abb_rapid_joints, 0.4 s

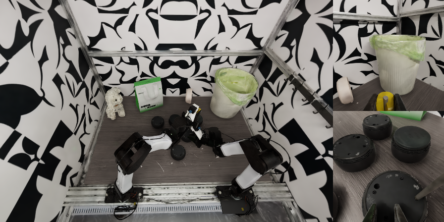R joints 21 97 28 37 -26 -15, 331 -93 56, 54 69 -48, 78 -62 -1, 22. L joints -49 108 65 51 -7 2, 377 -109 270, 73 -68 11, -68 -73 -2, 22. Camera -129 98 898, 63 -3 -78, -2 -100 2
T_ROB_R: MoveAbsJ [21.3,96.7,27.8,37.3,-25.8,-14.8], vmax, fine, tool0;
T_ROB_R: g_MoveTo 21.7;
T_ROB_L: MoveAbsJ [-49.1,108.0,64.8,51.1,-7.4,2.2], vmax, fine, tool0;
T_ROB_L: g_MoveTo 21.8;

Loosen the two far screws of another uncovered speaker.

T_ROB_R: MoveAbsJ [20.8,96.3,27.1,34.0,-24.9,-15.2], vmax, fine, tool0;
T_ROB_R: g_MoveTo 21.6;
T_ROB_L: MoveAbsJ [-48.4,106.9,64.2,48.7,-6.8,1.0], vmax, fine, tool0;
T_ROB_L: g_MoveTo 0.0;
